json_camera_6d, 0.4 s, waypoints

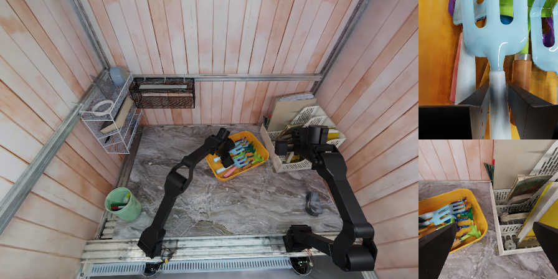R 361 17 760, -3 -22 97, 100 -3 3, 86. L 97 89 1023, 36 29 89, 42 80 -43, 16. Camera 892, 0 -63 -77
{"right": {"position": [0.361, 0.017, 0.760], "rotation": [-0.022, -0.975, -0.221, 0.999, -0.028, 0.025], "gripper": 0.086}, "left": {"position": [0.097, 0.089, 1.023], "rotation": [0.834, -0.526, -0.167, 0.417, 0.799, -0.433], "gripper": 0.016}}

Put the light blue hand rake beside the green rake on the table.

{"right": {"position": [0.361, 0.017, 0.760], "rotation": [-0.022, -0.975, -0.221, 0.999, -0.028, 0.025], "gripper": 0.086}, "left": {"position": [0.097, 0.030, 0.947], "rotation": [0.816, -0.536, -0.215, 0.424, 0.809, -0.407], "gripper": 0.000}}
